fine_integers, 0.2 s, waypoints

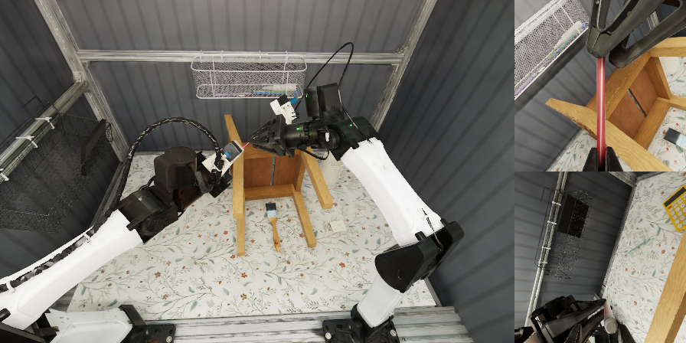R 351 -18 414, 28 88 -38, 30 -45 -84, 27. L 328 52 368, 83 -50 -23, -54 -65 -53, 5. Camera -121 -5 805, 68 -3 -73, -2 -100 2
35147,-1784,41352,-19872,-1254,-4844,2666,32809,5231,36765,-20750,13006,-19275,528

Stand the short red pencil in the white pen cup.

35935,-912,40610,-19916,-1246,-4805,2624,32861,5307,36701,-20784,12892,-19240,0
